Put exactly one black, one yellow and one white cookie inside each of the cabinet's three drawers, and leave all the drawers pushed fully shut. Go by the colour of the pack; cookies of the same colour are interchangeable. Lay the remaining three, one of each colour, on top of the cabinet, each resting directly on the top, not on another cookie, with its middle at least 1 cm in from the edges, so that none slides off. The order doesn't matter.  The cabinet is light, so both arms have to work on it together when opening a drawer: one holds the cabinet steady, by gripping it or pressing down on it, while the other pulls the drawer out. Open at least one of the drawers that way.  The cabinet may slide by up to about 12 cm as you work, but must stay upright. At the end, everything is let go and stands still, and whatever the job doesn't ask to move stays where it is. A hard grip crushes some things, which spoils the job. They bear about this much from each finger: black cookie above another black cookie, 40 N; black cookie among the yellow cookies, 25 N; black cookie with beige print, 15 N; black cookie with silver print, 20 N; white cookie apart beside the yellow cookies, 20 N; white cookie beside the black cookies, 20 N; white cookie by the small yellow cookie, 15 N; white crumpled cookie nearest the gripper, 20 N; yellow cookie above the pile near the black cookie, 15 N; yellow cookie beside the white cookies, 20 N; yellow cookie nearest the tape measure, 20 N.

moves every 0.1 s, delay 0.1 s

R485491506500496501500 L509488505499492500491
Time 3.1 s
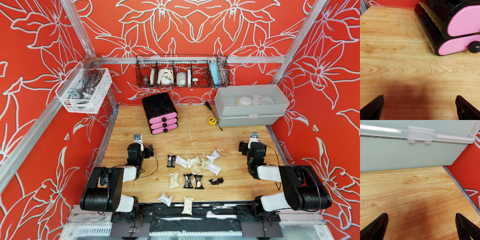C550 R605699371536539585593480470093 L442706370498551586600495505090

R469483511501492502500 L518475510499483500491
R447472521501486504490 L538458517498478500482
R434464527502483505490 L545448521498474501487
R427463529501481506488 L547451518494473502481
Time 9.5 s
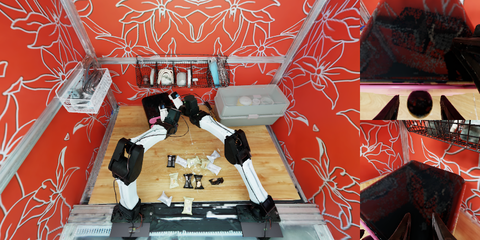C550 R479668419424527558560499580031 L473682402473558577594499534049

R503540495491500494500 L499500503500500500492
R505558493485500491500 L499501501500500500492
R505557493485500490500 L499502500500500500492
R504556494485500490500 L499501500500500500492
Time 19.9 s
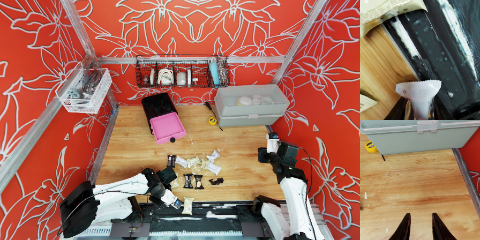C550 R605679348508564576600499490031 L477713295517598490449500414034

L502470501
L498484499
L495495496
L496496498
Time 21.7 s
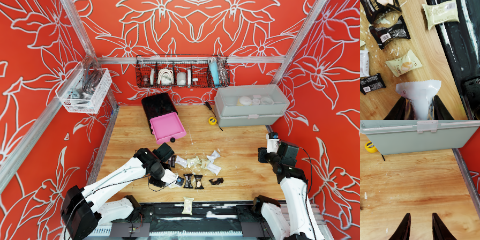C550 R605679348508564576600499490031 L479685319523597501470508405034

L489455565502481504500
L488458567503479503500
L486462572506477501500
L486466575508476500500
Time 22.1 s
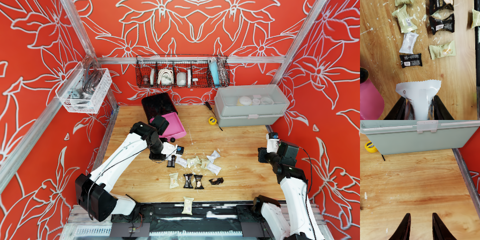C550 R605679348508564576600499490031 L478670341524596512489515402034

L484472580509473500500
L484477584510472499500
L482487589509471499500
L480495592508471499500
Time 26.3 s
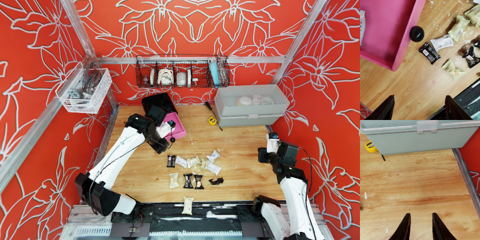C550 R605679348508564576600499490031 L477667334513597520576504435065

L529527435494461497500
L536532441497461496500
L540533445500461495500
L544534447503461492500
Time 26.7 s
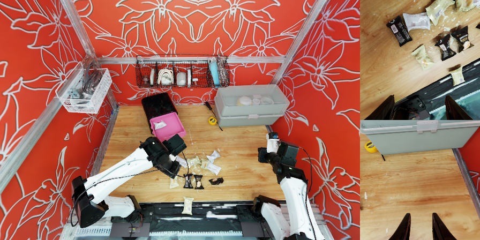C550 R605679348508564576600499490031 L490680310507599514590499456065

L549533450504462490500
L552540454504464490500
L555545456503467490500
L533545470504478496500
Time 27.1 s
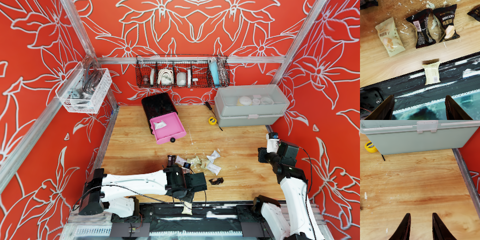C550 R605679348508564576600499490031 L504693292507599514597496476065

L511541483505488502500
L499523498505494502500
L498508505506496500500
L501498508506498498500
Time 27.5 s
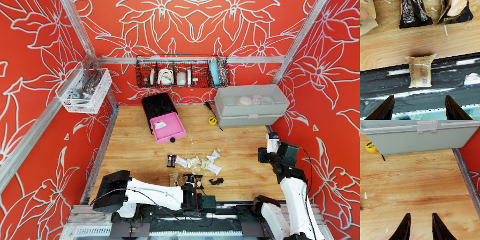C550 R605679348508564576600499490031 L507704286504599515599499486065

L500496508506499499500
L498496507505499500500
L497497507505500501500
L497497506504500501500
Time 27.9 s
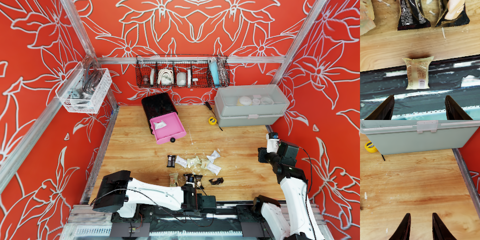C550 R605679348508564576600499490031 L508704287504599517599498487065

L497497504503500501500
L497498502
L497498501
L499498500
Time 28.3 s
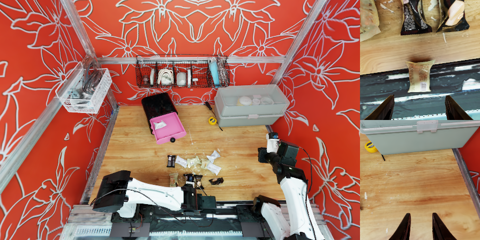C550 R605679348508564576600499490031 L507704288503598520599499486065

hold
hold
L501498500
L501498500
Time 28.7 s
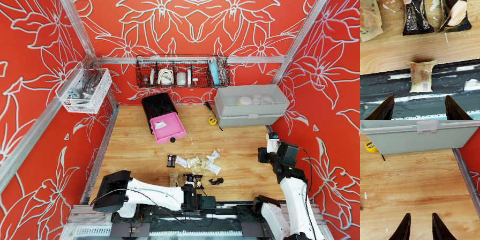C550 R605679348508564576600499490031 L506703288503598520599500486065

L501498499
L501499500
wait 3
L508510500500500496500
L515520501500499494500
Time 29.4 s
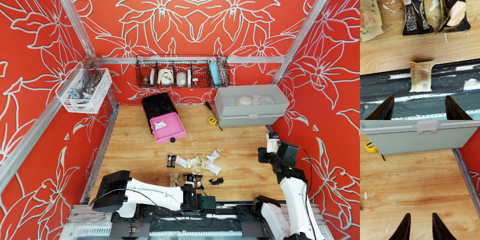C550 R605679348508564576600499490031 L507703288504598520599499486065

L514529502500499494500
L511533502500499496500
L501535501500499501495
L493534501500499505495
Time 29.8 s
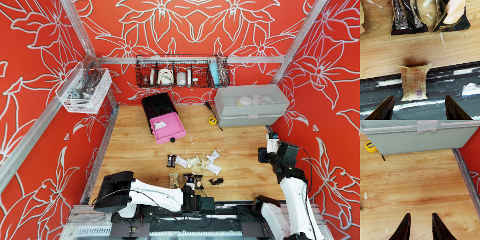C550 R605679348508564576600499490031 L509711288508598520599495486063

L493525501500499505495
L496517501500499503495
L499510501500499501495
L498509501500499501495
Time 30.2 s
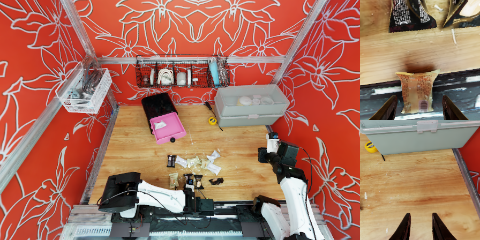C550 R605679348508564576600499490031 L508715288506598520599497487055

L497509501500499502495
L496509501500499502495
L497508501500500502495
L497505501500500502495
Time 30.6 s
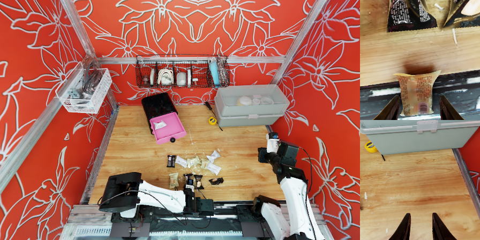C550 R605679348508564576600499490031 L507716288505598520599498487048

L499502501500500501495
L500501501500500500495
L500500500500500500495
L500500500500500500495
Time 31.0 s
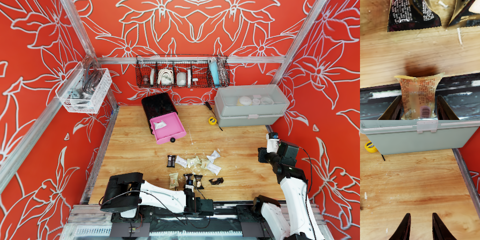C550 R605679348508564576600499490031 L507717288504598520599498487041

L499500500500500501495
L499500500500500501495
L499500500500500501495
L500500500500500500495
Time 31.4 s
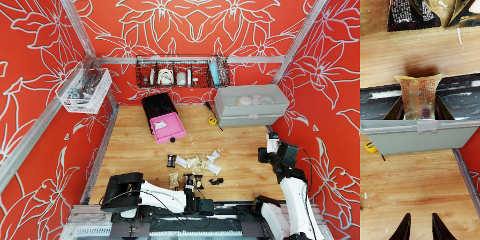C550 R605679348508564576600499490031 L507717288504598520599498487033

L500500500500500500495
L500500500500500500495
L500500500500500500495
L500499500500500500495
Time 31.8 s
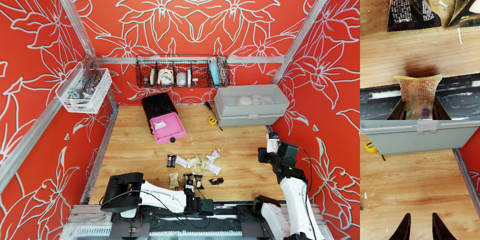C550 R605679348508564576600499490031 L507717288504598520599499487030

L500499500500500500495
L500500500500500500509
L498489500
L497478500
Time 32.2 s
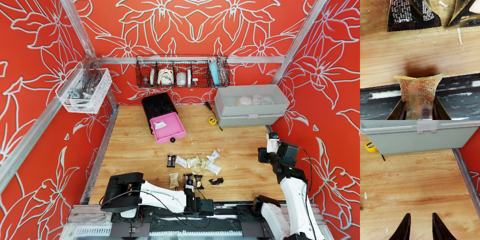C550 R605679348508564576600499490031 L507717288504598520599499487030

L498467500
L504457500
L505465500
L501478500
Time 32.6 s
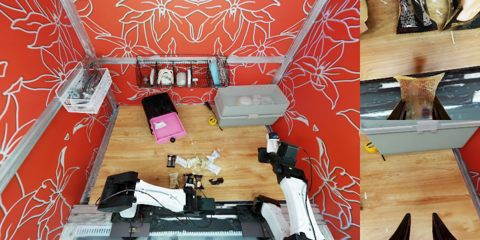C550 R605679348508564576600499490031 L508708288504598520599499487030

L496490500
L498492500
L501493500
L504494500
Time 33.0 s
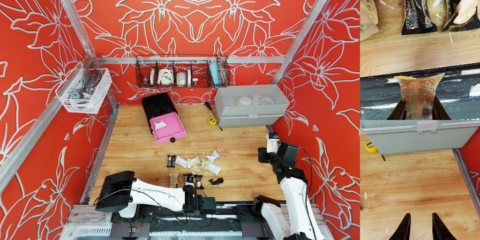C550 R605679348508564576600499490031 L506707288502598520599501487030

L505496500
L504498500
L502500500
L502500500
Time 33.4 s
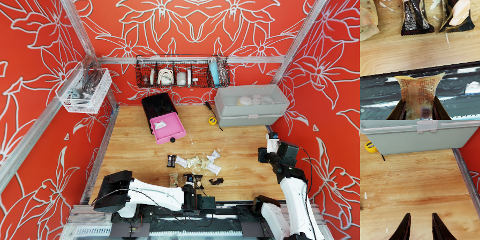C550 R605679348508564576600499490031 L507706288503598520599499487030

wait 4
L498487514
L495474529
L489459548499497501500
L483451558499497504500
L476452562498496506500
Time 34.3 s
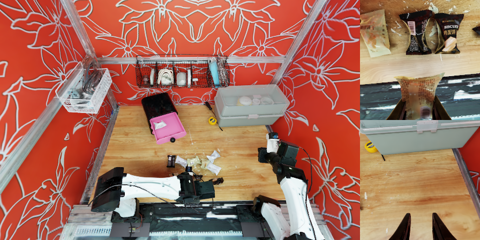C550 R605679348508564576600499490031 L507694303507597521600494496030

L472456561496497508500
L468460561496497506500
L469464561497496505500
L469471562499496502500
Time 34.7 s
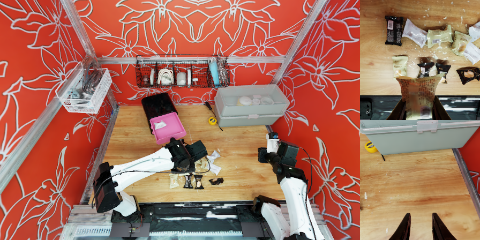C550 R605679348508564576600499490031 L498674332505597525599492512030

L470475564501495500500
L467480566502495500500
L466482569502494500500
L465490572503494500500
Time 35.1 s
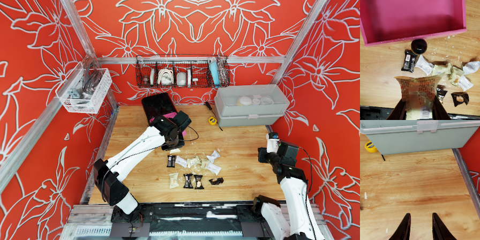C550 R605679348508564576600499490031 L485664356503595532596488525030

L463496573504493499500
L472515559501495500500
L482528547500497500500
L497541526495500501500
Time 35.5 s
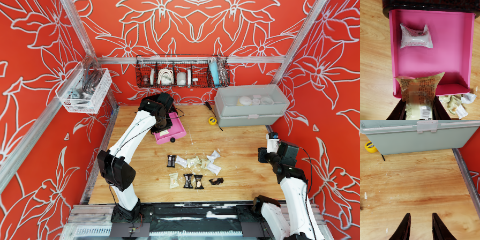C550 R605679348508564576600499490031 L473664373498594534592488536030

L504547511492502502500
L506550501487503503500
L506549498484503505500
L506537498488503503500
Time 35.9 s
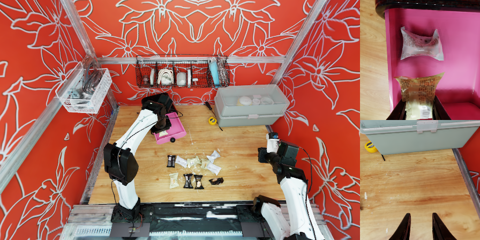C550 R605679348508564576600499490031 L473677376495597524593496537030

L505524497492503502500
L505511497496503500500
L505509497497502500500
L505508497497502500500
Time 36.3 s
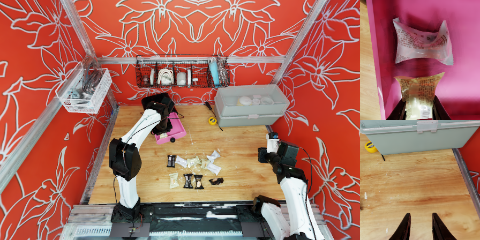C550 R605679348508564576600499490031 L473680376494597522593498537030

L505509497497502500500
L503508498497502500500
L502508498497501500500
L501508498
L501506498
L500504499
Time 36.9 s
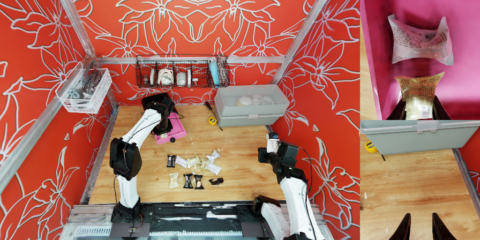C550 R605679348508564576600499490031 L473681375494598520593498536030

hold
hold
hold
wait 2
L500500500500500500529
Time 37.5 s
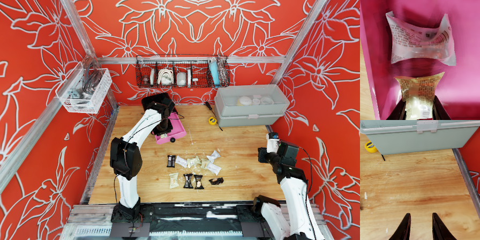C550 R605679348508564576600499490031 L473682375494598519593499536030

L500500500500500500529
L500500500500500500516
hold
hold
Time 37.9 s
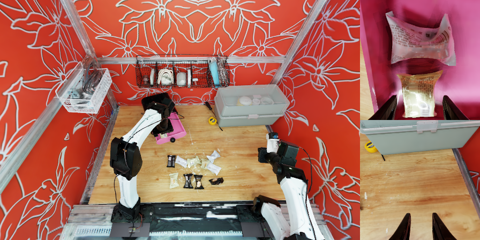C550 R605679348508564576600499490031 L473682375494598519593499536058

hold
L501477502509500496500
L502455504518500493500
L501438497518501493500
L501424490516501494500
L510436467513504497500
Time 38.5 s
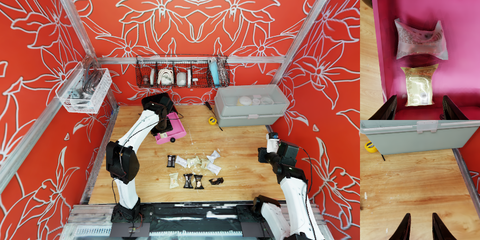C550 R605679348508564576600499490031 L474669374499595531593489534058

L517455444509506500500
L526485426505508503500
L530503424503507504500
L536524435503505505496
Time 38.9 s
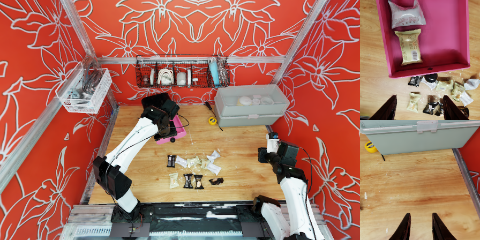C550 R605679348508564576600499490031 L484664352502594533597491520058

L541536445504504505500
L547543455509503500500
L553544462513502494500
L555545467515501489500
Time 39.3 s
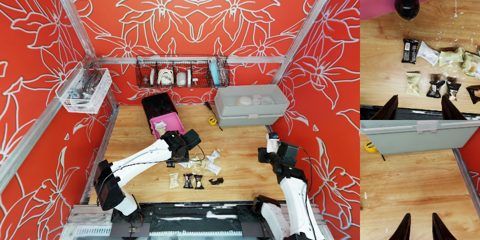C550 R605679348508564576600499490031 L498683330497595530600502506055

L558545470515501485500
L536544476511501492500
L515545481506502501500
L504525494505499501500
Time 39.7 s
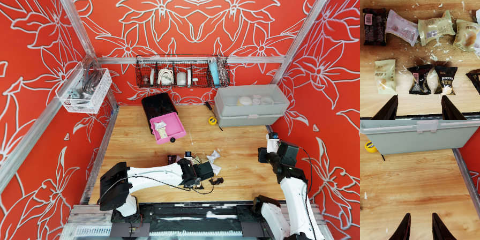C550 R605679348508564576600499490031 L509701316502593536600499496055

L502507504505497499500
L505495508505497496500
L504493509505497496500
L503493507505497497500
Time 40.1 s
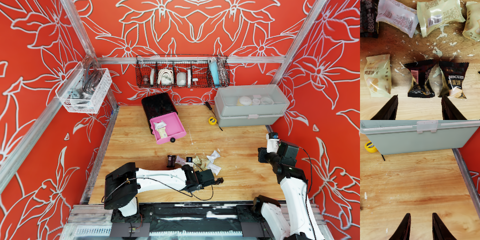C550 R605679348508564576600499490031 L509705315501593536600500496055

L502493507504497498500
L501494506503498498500
L501494504502499499500
L502495502
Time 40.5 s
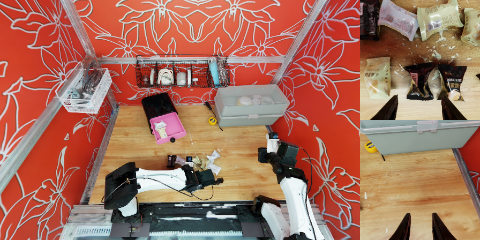C550 R605679348508564576600499490031 L509704317501592539600500498055

L502495501
L502496501
L502496500
L502496500
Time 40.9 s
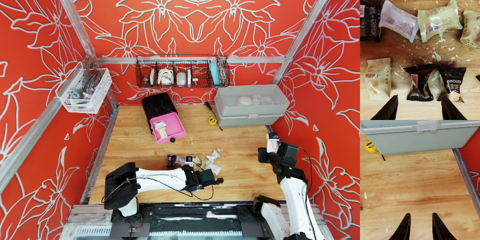C550 R605679348508564576600499490031 L509704317501592539600500498055

L501497500
L500498500
hold
hold
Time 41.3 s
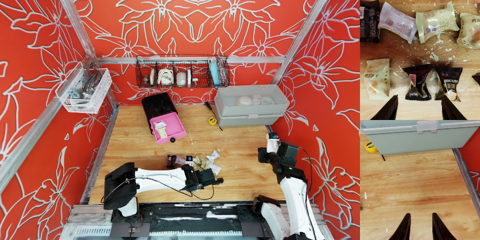C550 R605679348508564576600499490031 L509703317502592540600499498055

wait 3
L505509504501499497500
L511519509502499494500
L510528510502499494500
L506536509501498497500
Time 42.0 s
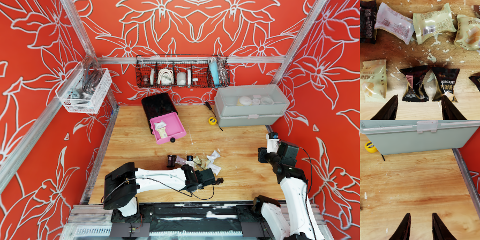C550 R605679348508564576600499490031 L512706319506591541600493499055

L496539504499499503495
L489540500498500506495
L489530499498500506495
L491521499499500505495
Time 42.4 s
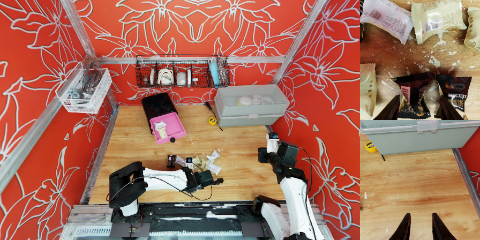C550 R605679348508564576600499490031 L510713319503591540600497500048

L495514500499500503495
L495513500499500503495
L494513500499500503495
L494513500499500503495
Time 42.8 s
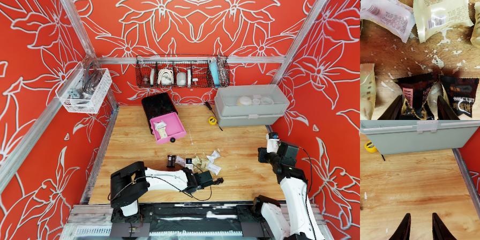C550 R605679348508564576600499490031 L510714319503591540600497500041

L494512500499500503495
L496507500499500502495
L498503500500500501495
L499501500500500500495
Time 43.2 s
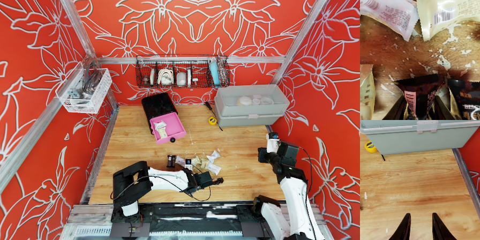C550 R605679348508564576600499490031 L509717319502592540600498500035

L499501499500500500495
L499501499500500501495
L499501499500500501495
L499501499499500500495
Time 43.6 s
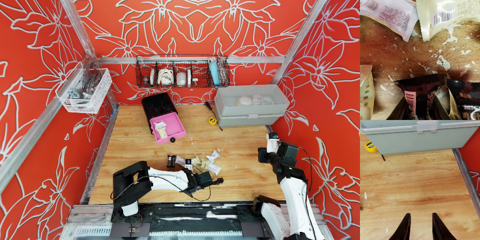C550 R605679348508564576600499490031 L509717319502592540600498500028

L499501499499500500495
L499501499500500500495
L499501499499500500495
L498489499499500500509
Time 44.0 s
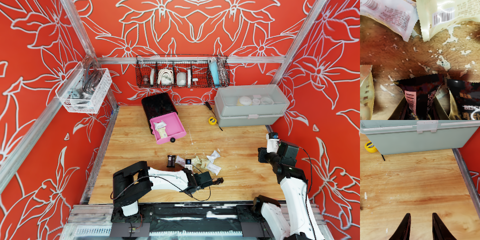C550 R605679348508564576600499490031 L509717319502592540600498500027

L497478499
L498467499
L502457500
L507462501
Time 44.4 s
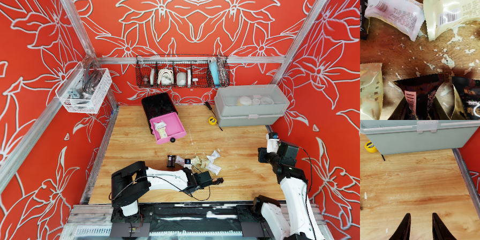C550 R605679348508564576600499490031 L508712319499592539600501500027

L505474501
L500485499
L501488499
L503488500
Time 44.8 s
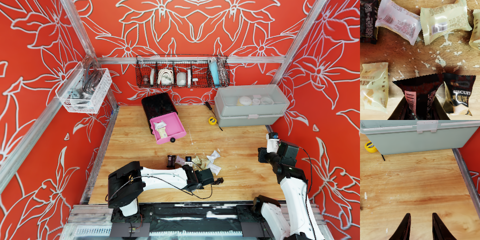C550 R605679348508564576600499490031 L508709319499592539600501500027

L505488501501500497500
L506488501501500497500
L506490501501500497500
L503495500
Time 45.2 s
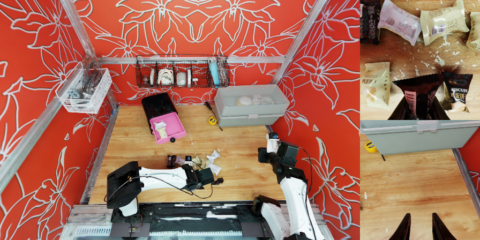C550 R605679348508564576600499490031 L509706319501592540600499500027

hold
hold
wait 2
L497485509497511501500
L495469519494522503500
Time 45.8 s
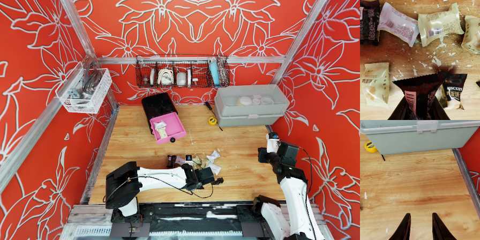C550 R605679348508564576600499490031 L508704320502592538600499496027

L490450535492532503500
L488439545491540504500
L484440548491545505500
L482444547490548507500
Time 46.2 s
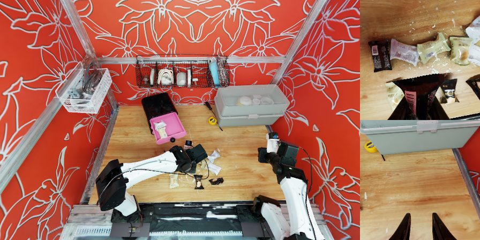C550 R605679348508564576600499490031 L504682338512594532595498469027

L481450548492550506500
L483456550494552505500
L482466554501554502500
L484469558507557498500
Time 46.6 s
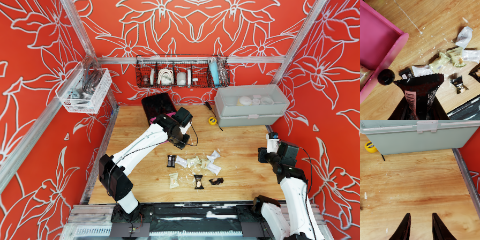C550 R605679348508564576600499490031 L495664360522594526575501434027

L486481565513556495500
L491489573517554493500
L497519561513541494500
L503542547508528495500
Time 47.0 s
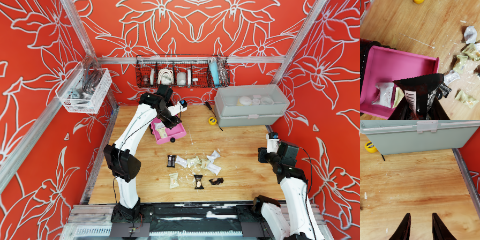C550 R605679348508564576600499490031 L488659381535589528546509412027

L508553521500516497500
L512552508496507497500
L511546499493504498500
L511543493491502499500
